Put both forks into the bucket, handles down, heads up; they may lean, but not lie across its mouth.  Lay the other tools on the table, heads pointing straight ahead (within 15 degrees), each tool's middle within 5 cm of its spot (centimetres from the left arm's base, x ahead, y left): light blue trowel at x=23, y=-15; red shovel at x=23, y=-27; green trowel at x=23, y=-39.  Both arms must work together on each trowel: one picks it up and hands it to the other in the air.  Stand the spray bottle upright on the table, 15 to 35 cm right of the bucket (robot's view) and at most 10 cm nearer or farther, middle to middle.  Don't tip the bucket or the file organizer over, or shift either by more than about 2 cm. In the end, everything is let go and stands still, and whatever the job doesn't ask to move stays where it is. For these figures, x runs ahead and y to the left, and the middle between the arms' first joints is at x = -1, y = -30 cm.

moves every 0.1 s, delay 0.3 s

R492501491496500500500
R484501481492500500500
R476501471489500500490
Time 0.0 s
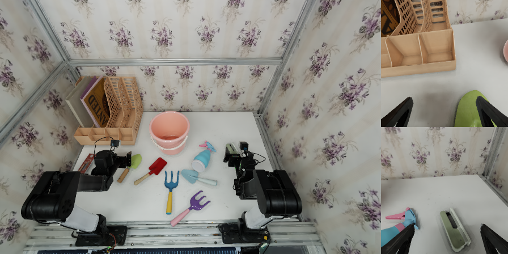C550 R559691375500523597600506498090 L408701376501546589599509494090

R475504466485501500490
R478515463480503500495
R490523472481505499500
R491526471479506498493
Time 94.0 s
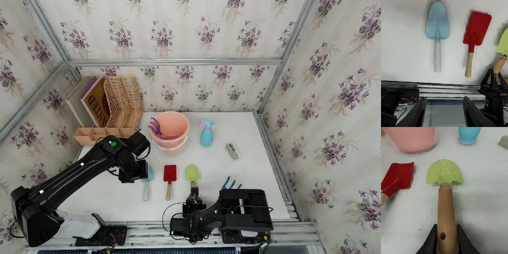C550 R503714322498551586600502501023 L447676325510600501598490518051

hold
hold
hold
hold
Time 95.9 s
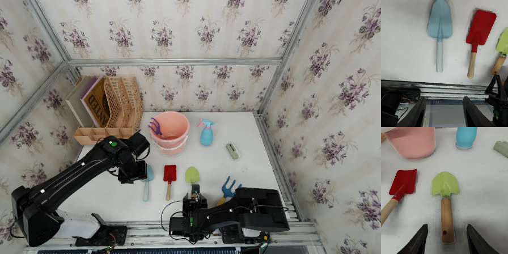C550 R503704320497554584600506499053 L446677325509600500598491518052

R537513503474507502507
R533513501474505504505
R530513501474504505506
R528512500474504505500
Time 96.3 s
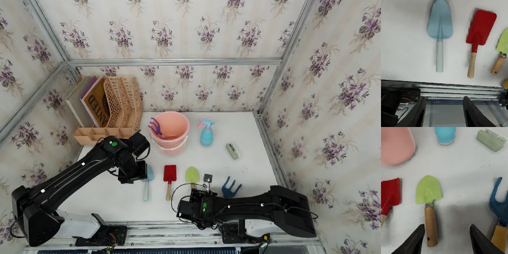C550 R515700325505568573598511483062 L446677325509600500598491518052

R526512499473503506507
R524510499473502508505
R520506501474501510507
R515502503476501512500
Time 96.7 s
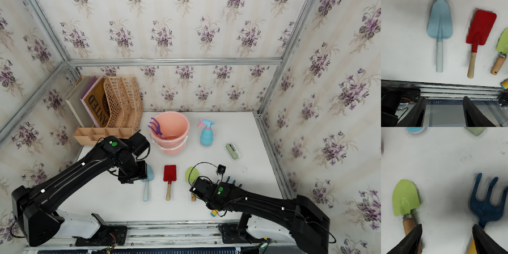C550 R528702329510583555593512466069 L446677325509600500598491518052

R513500505477500513506
R513501505477501513500
R514501506478501513506
R512500506480501513505
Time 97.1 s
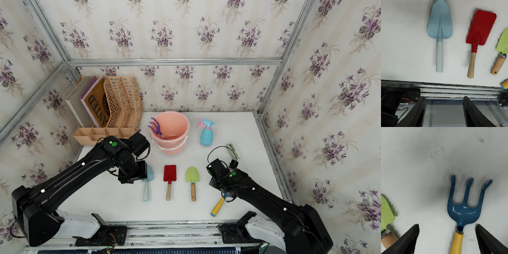C550 R540704331510594532587507451077 L446677325509600500598491518052

R505499503485499511500
R502498502488498511505
R501497502490499510500
R503497504491500509500
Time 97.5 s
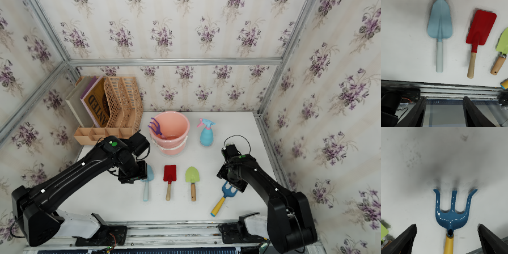C550 R549705334504599510581503441083 L446677325509600500598491518052

R502498504492500508500
R499498502493499507500
R499498502494500507500
R499497502494500506500
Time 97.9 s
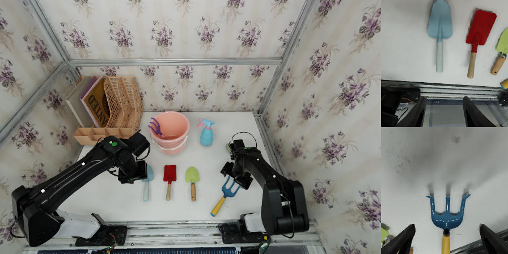C550 R553705336498600499579501439088 L446677325509600500598491518052

R500497503494501506500
R499497503495501506500
R497498501497500506500
R495498500498499505500
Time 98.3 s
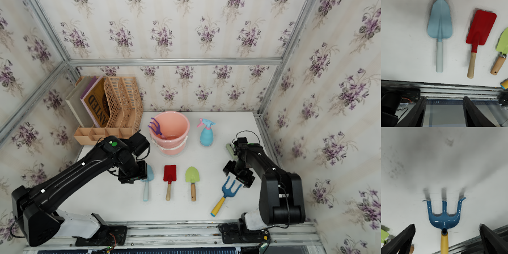C550 R555705336496600493578499437088 L446677325509600500598491518052

R493498500499499505500
R493498501499499504500
R493498501499499504500
R493498501499499504500
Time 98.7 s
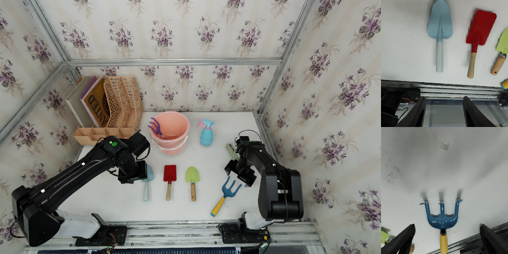C550 R557705337495599490577498436088 L446677325509600500598491518052

R494498501500499504500
R495499500
R497499500
hold
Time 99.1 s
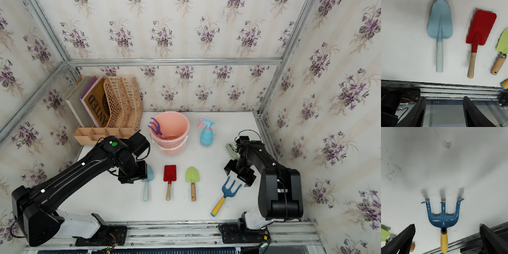C550 R556705337493599489577499437088 L446677325509600500598491518052

hold
hold
hold
R502505503497500501500
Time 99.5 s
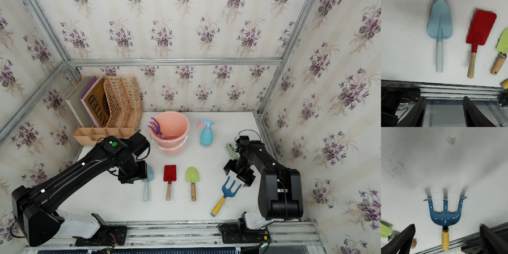C550 R555705337491599489578500437088 L446677325509600500598491518052

R504509507495500504500
R505517507494500504500
R504519504496499503500
R501518502498499502500
R500516503
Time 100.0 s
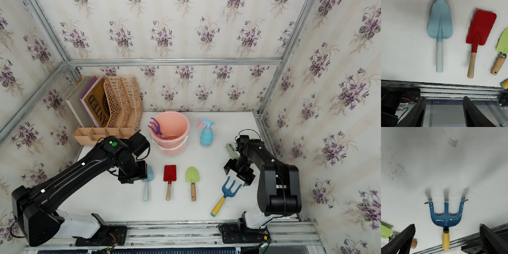C550 R556706338489598486578500437088 L446677325509600500598491518052

R500516502
R501515499499500501500
R501514498
R501514497
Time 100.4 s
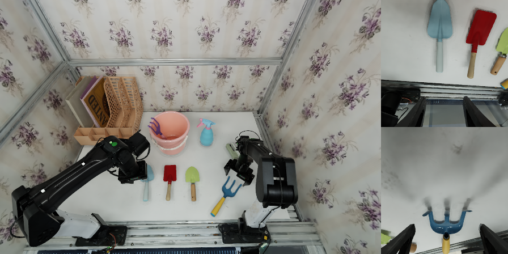C550 R556711340487598483578499438088 L446677325509600500598491518052

R500515496
R500515496
R500512496
R500509497
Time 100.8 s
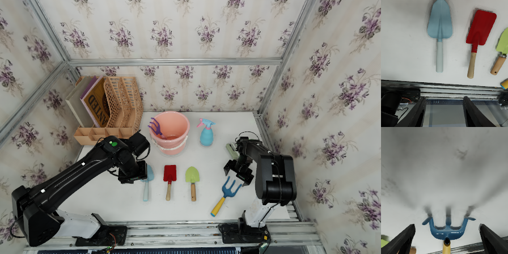C550 R556713340486598482578500438088 L446677325509600500598491518052

R501506496
R500506495
R500506495
R500506495
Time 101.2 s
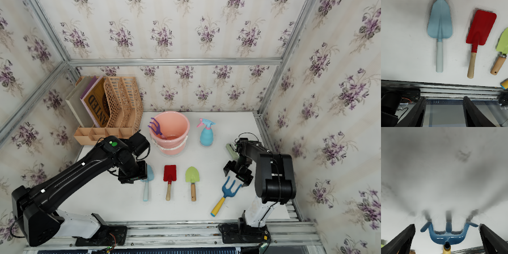C550 R556715340486598483578500438088 L446677325509600500598491518052

R500504496
R501503498
hold
hold
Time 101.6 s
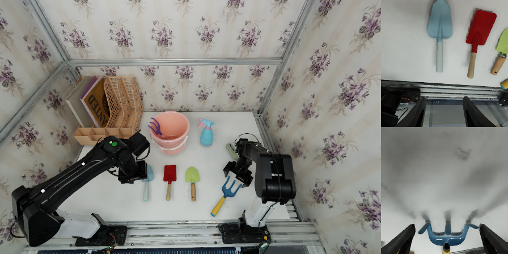C550 R556716340486597482579500438088 L446677325509600500598491518052

hold
hold
hold
R500500499500500500460
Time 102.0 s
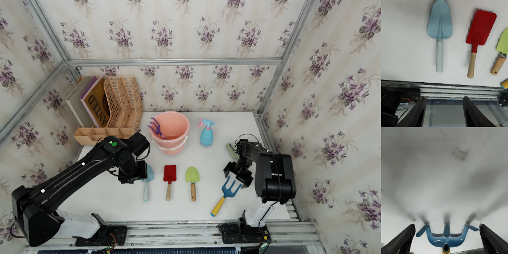C550 R556717339486597482578500438088 L446677325509600500598491518052

R500500499500500500460
R500500499500500500460
R500500499500500500460
R500500499500500500460
R500491499
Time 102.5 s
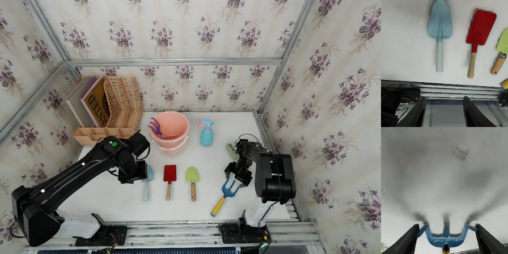C550 R556717339486597482578500438076 L446677325509600500598491518052

R500483499
R500467499
R500452501
R500444503
R500444499
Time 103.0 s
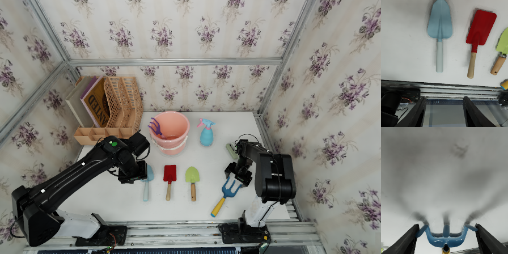C550 R556716338486597481578499438076 L446677325509600500598491518052

R499462493
R499477491
R499487492
R500489496
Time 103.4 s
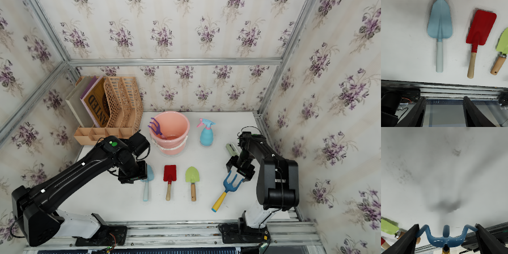C550 R556703341486598484578501438076 L446677325509600500598491518052

R500490499
R500491501
R500493502
R500496502
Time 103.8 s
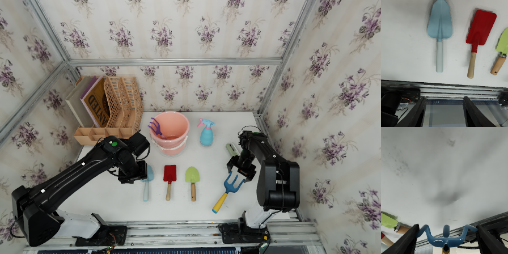C550 R556700339486597480578499438076 L446677325509600500598491518052

hold
hold
hold
R495493504503499500490
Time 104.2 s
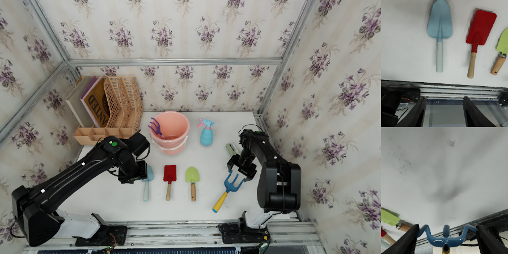C550 R556698339486597482578500438076 L446677325509600500598491518052

R491485507506497499490
R484472512512495499490
R477463515515493498490
R472454518518492497490
R470450521519492497490
R469449522520492496490
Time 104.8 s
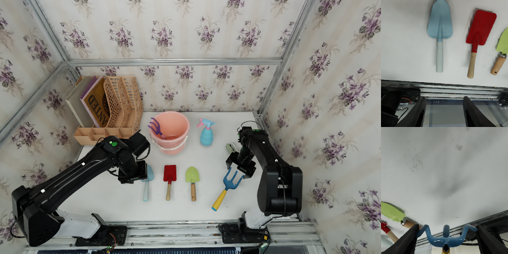C550 R553692342487599489581504441076 L446677325509600500598491518052

R470449522521493496490
R471449523522493495490
R472448525523493495490
R472447527524493495490
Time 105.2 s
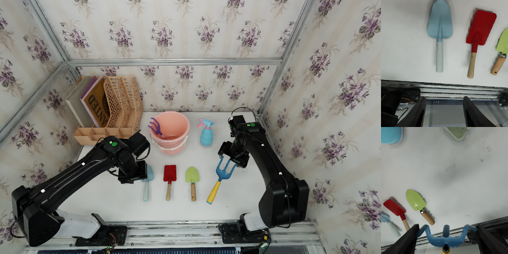C550 R542675348488599509587515454076 L446677325509600500598491518052

R472446529524494495490
R472446531524494495490
R471448533524494495490
R470451535524494494490
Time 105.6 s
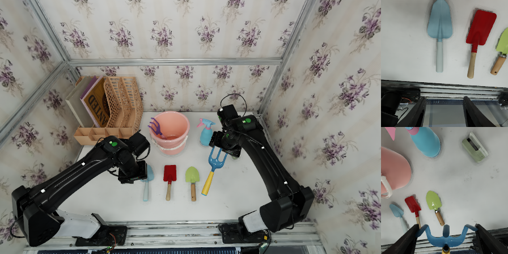C550 R531658354489595530593521468076 L446677325509600500598491518052

R469451535524493494490
R468447536526492494490
R468445537527492495490
R467443538528492495490
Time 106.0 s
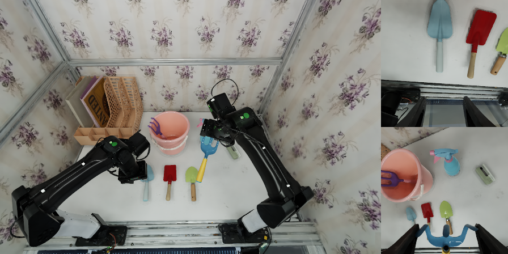C550 R521640360487586550596524483076 L446677325509600500598491518052

R465441539528492495490
R463443540529492495490
R461445540529491495490
R461455539528492496490
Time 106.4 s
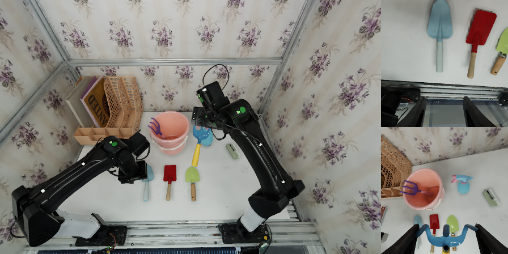C550 R512623367484573567597522499076 L446677325509600500598491518052

R459461539527492497490
R465471534523494498490
R462475536524494499490
R458477538526494500490
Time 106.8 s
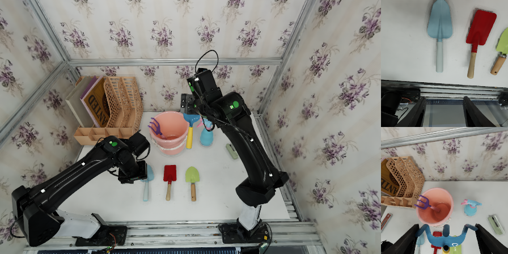C550 R501610375479557579598516515076 L446677325509600500598491518052

R460481535524495501490
R459483534524495503490
R459484535526495504490
R458490535525495504490
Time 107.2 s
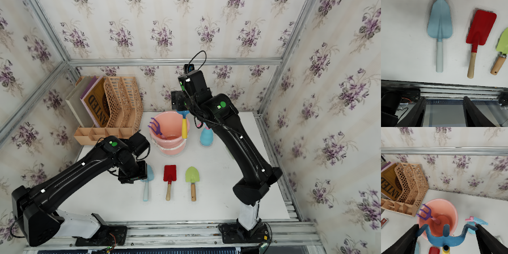C550 R492609382474547584596507525076 L446677325509600500598491518052

R466499532521500504490
R474503528517505506490
R480513528513510506490
R485511523510509506490
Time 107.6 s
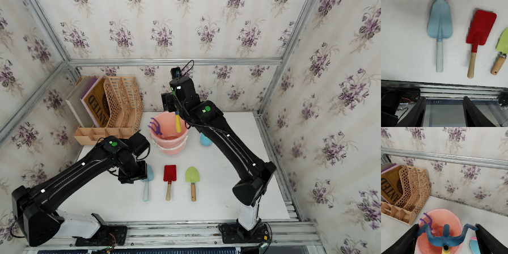C550 R482613390470537588595500533076 L446677325509600500598491518052

R489518522507511505490
R493522521505513506490
R495528522504516506490
R494525519504513506490
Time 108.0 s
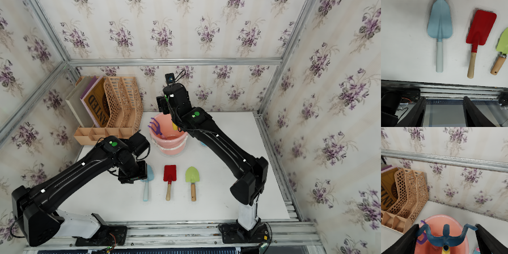C550 R478620395474532591596497528076 L446677325509600500598491518052

R495530518503514506490
R496531518502515506490
R496535520502517507490
R495528517502514506490
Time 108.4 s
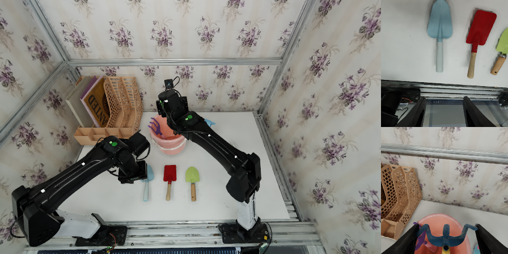C550 R478629399484533593598496518076 L446677325509600500598491518052

R496530517502514506490
R497529516503515506490
R498531517503516506490
R498537519502516505490
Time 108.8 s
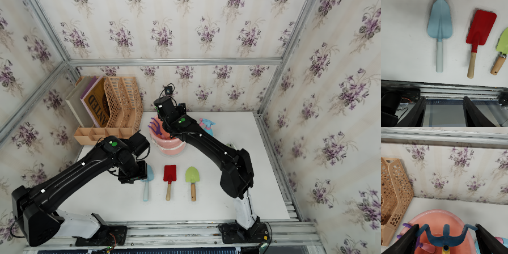C550 R478641403496537593600496507076 L446677325509600500598491518052

R498536519502516505490
R499531517503515505490
R500517513504511505490
R501512511505510504490
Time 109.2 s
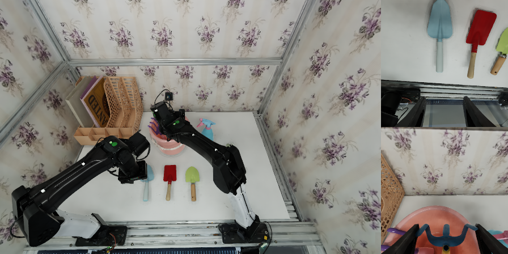C550 R478653406507541591600495495076 L446677325509600500598491518052

R501509511505509504490
R500511513505509504490
R500515512504508503490
R500515511504508503490
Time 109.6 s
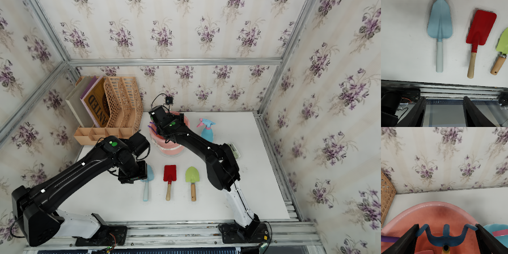C550 R478661409514543589599495487076 L446677325509600500598491518052

R499511509504507503490
R500508509505507503490
R500507509505506503490
R500508510505506503490
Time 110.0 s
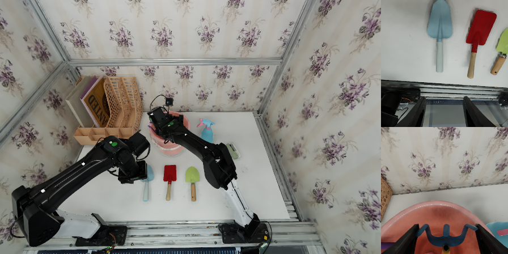C550 R478665410517544588599496484076 L446677325509600500598491518052

R500510511505506502490
R500508510505506502490
R501505509505506502490
R502502508506505502490
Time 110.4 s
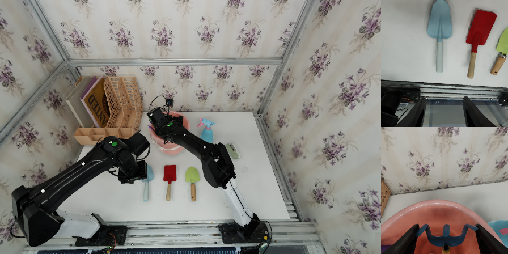C550 R478667411518544588598496482076 L446677325509600500598491518052

R501500508506505503490
R501500508506505502490
R501500508506505502490
R500500507505504502490
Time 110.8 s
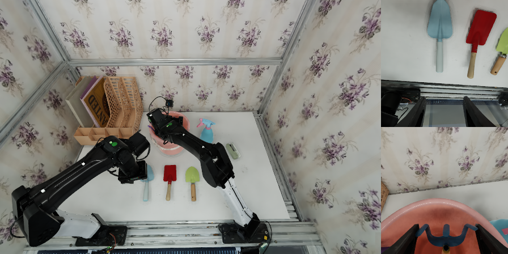C550 R478669411519545587598496481076 L446677325509600500598491518052

R499500506504502503490
R499500504503501502490
R499501502
hold
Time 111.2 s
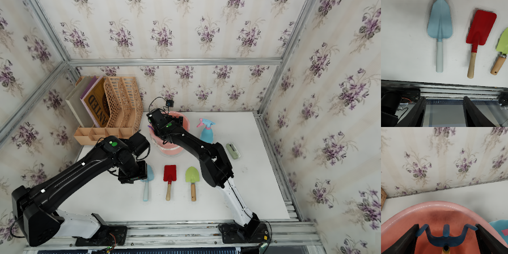C550 R479669412522542588597497477076 L446677325509600500598491518052

R501502500
R501503499
R501504499
R502504499
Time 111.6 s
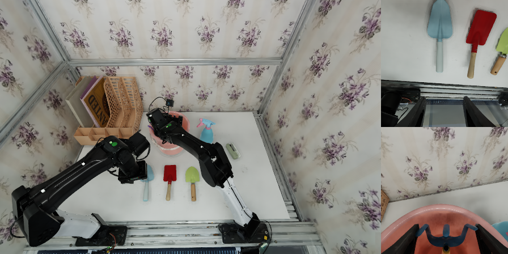C550 R478668413521540589597500477076 L446677325509600500598491518052

R501503499
hold
hold
hold
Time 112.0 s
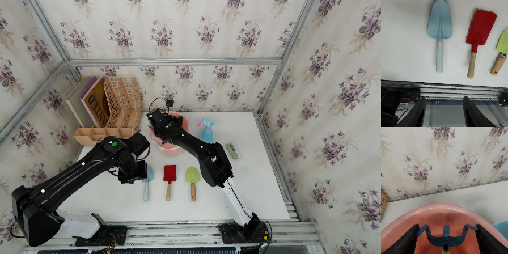C550 R478668413522540589597500477076 L446677325509600500598491518052

R501501499499500500514
R501501499499500500512
R501501499499500500511
hold
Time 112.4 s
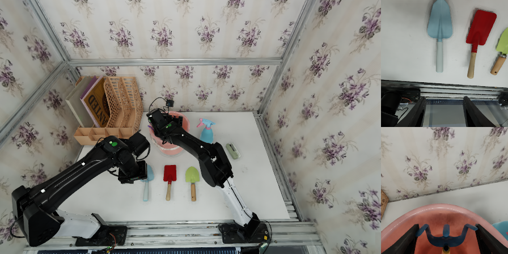C550 R478668413522540589597500476076 L446677325509600500598491518052

hold
hold
R498491494
R496482489
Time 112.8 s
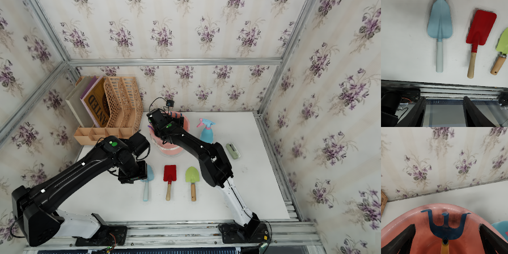C550 R478669413522540589597499476087 L446677325509600500598491518052

R495465480500499500500
R494446473
R502427472500495503500
R503434477501495504500
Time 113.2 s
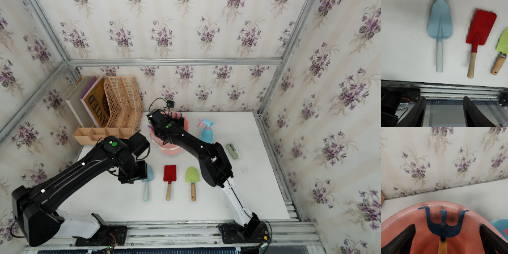C550 R479670412523542588597497476087 L446677325509600500598491518052

R514430480499492504500
R520436487495487503500
R528440491491483502500
R528445495491484502500
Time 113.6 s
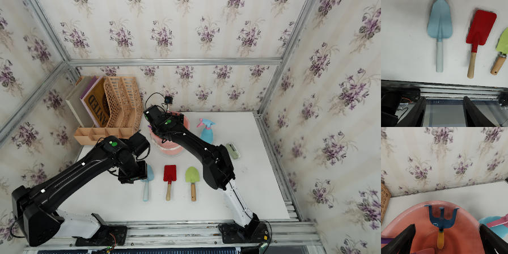C550 R479657406521544587598496478087 L446677325509600500598491518052

R523452494493484501500
R507468490495487501500
R498484488496489499500
R494489490498492500500
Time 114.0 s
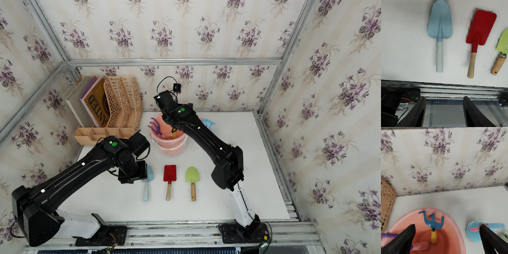C550 R489642406512550586599498487087 L446677325509600500598491518052

R494487492500494501500
R494485493501495502500
R494483494502495502500
R495483495503496502500
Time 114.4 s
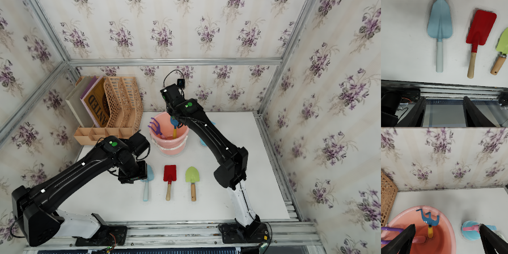C550 R491640405508555583600496493087 L446677325509600500598491518052

R497485496503498502500
R498488497502499502500
R498492498
R499497500
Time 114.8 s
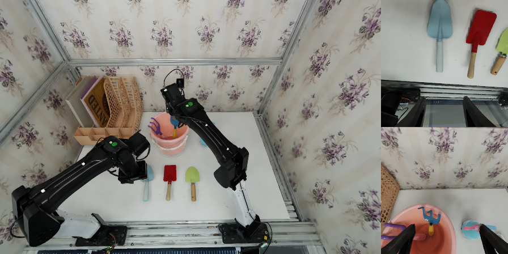C550 R491639404505555583600496496087 L446677325509600500598491518052

R500503500
R500504500
R499504501
R499504501
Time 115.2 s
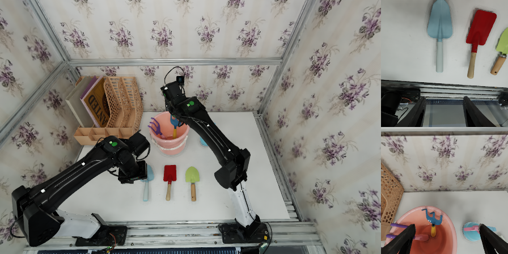C550 R490635404503553585600498497087 L446677325509600500598491518052

R499504501
R499505502
R499505502
R499505502
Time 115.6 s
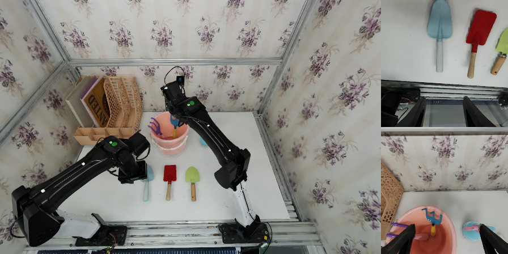C550 R490635403503553584600498497087 L446677325509600500598491518052

R499505502
R499505502
R499505502
R499505502
R500504501
R500502501
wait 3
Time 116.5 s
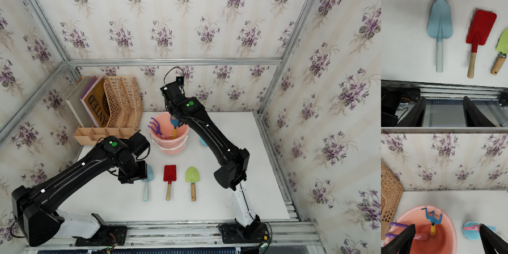C550 R490636404504554584600497497087 L446677325509600500598491518052

hold
hold
hold
hold
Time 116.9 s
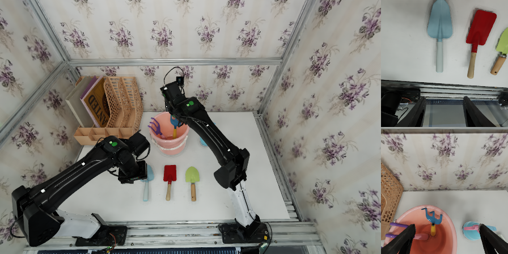C550 R490636404504554584600498497087 L446677325509600500598491518052

hold
hold
hold
hold
